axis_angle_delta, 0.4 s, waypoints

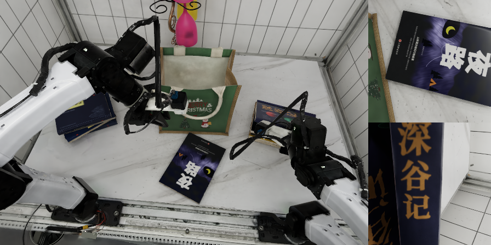R 276 -295 130, 85 -18 -49, 48 -11 87, 26. L 193 83 236, 3 -54 -84, -98 14 -12, 16. Camera -137 5 742, 54 5 -84, 9 -100 1

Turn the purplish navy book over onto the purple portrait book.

right position: 1.4 0.0 -2.7; rotation: 0.24 0.96 0.12 13.1; gripper: 6.0
left position: 1.8 -1.2 -6.4; rotation: 0.14 -0.66 -0.74 26.6; gripper: 3.4
